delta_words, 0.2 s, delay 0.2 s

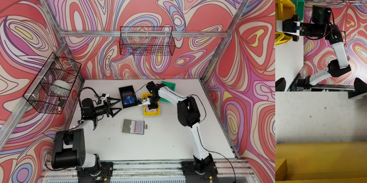R 94 854 546, -22 97 4, -7 -6 100, 20. L -114 666 443, 94 4 35, 3 -100 3, 91. Camera 878, 0 77 64, 100 0 0

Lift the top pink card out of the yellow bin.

R right 2 down 2 near 2 tipnear 1 close 8 L right 0 open 1
